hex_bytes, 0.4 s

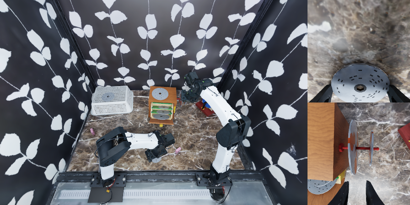R 217 623 545, -8 90 42, 99 10 -4, 29. L 22 842 251, -1 100 0, 90 1 43, 79. Camera 856, 1 77 64, 100 -1 0

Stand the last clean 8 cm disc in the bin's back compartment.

5604A66D2B935BC87BB1992D7CB4746665E858D995
